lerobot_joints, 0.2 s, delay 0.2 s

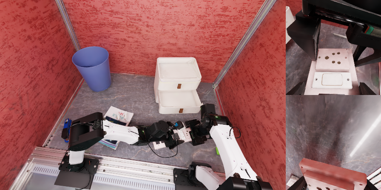R joints -2 63 48 -66 -13 69, 191 -274 127, 17 20 -96, -92 -31 -23, 70. L joints -70 112 65 22 1 -3, 179 -217 137, 28 -86 -42, -94 -33 5, 73. Camera -114 -32 821, 62 4 -78, 10 -99 2
{"right_j1.pos": -1.9, "right_j2.pos": 62.5, "right_j3.pos": 48.1, "right_j4.pos": -65.9, "right_j5.pos": -12.8, "right_j6.pos": 69.2, "right_grip.pos": 79, "left_j1.pos": -70.4, "left_j2.pos": 112.2, "left_j3.pos": 65.2, "left_j4.pos": 22.2, "left_j5.pos": 1.2, "left_j6.pos": -3.2, "left_grip.pos": 82}

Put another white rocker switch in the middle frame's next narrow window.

{"right_j1.pos": -1.9, "right_j2.pos": 62.5, "right_j3.pos": 48.1, "right_j4.pos": -65.9, "right_j5.pos": -12.8, "right_j6.pos": 69.2, "right_grip.pos": 61, "left_j1.pos": -71.2, "left_j2.pos": 96.6, "left_j3.pos": 61.7, "left_j4.pos": 2.4, "left_j5.pos": -2.1, "left_j6.pos": -13.5, "left_grip.pos": 89}
